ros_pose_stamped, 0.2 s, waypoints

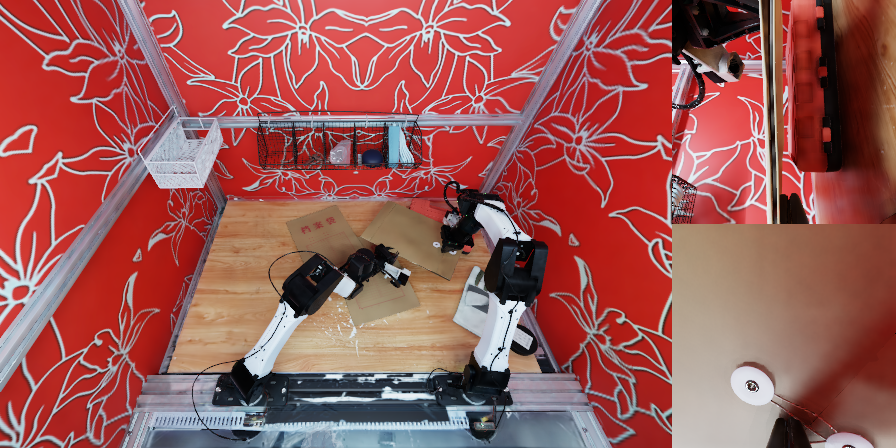R 415 -312 93, 3 22 -97, -9 -97 -23, 0. L 425 -155 80, 57 -82 -3, -3 1 -100, 3. Camera -130 65 881, 65 0 -76, 0 -100 -1
right_pose: {position: {x: 0.4147, y: -0.3124, z: 0.0932}, orientation: {x: -0.992, y: 0.048, z: -0.008, w: 0.113}}
right_gripper: {position: 0.0000}
left_pose: {position: {x: 0.4252, y: -0.1546, z: 0.0797}, orientation: {x: -0.221, y: 0.682, z: -0.667, w: 0.203}}
left_gripper: {position: 0.0028}

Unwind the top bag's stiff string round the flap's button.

right_pose: {position: {x: 0.4391, y: -0.3320, z: 0.1002}, orientation: {x: -0.995, y: 0.049, z: -0.068, w: 0.055}}
left_pose: {position: {x: 0.4248, y: -0.1548, z: 0.0832}, orientation: {x: -0.217, y: 0.679, z: -0.672, w: 0.202}}
left_gripper: {position: 0.0000}
